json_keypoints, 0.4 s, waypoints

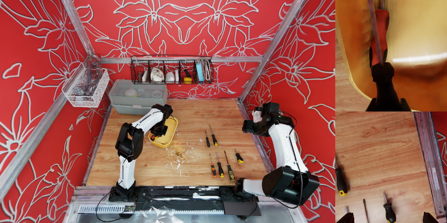R 292 -394 215, 41 -11 -91, -24 -97 1, 70. L 329 156 98, -1 19 -98, -29 -94 -18, 23. Camera -124 78 890, 64 1 -77, 0 -100 -1
{"right": {"points": [243.6, -380.7, 323.5, 303.3, -349.9, 214.3, 281.1, -437.6, 214.9]}, "left": {"points": [330.3, 133.1, 216.2, 322.8, 136.2, 94.6, 335.2, 176.5, 102.4]}}

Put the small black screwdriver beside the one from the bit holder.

{"right": {"points": [243.7, -380.6, 323.3, 303.4, -349.8, 214.0, 281.3, -437.4, 214.7]}, "left": {"points": [329.2, 133.5, 227.8, 326.6, 146.7, 108.1, 332.5, 165.5, 111.8]}}
